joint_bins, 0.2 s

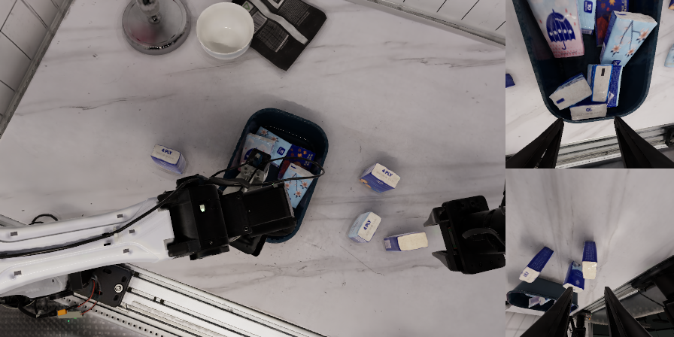R joints 0 94 77 -78 -10 60, 266 -273 127, -10 17 -98, -86 -50 0, 42. L joints -57 93 68 -55 -5 -50, 191 40 97, 16 -11 -98, -11 -99 9, 70. Camera 145 0 751, 20 7 -98, 34 -94 0

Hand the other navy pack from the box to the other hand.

128 128 128 128 128 128 120 128 128 128 128 128 128 203
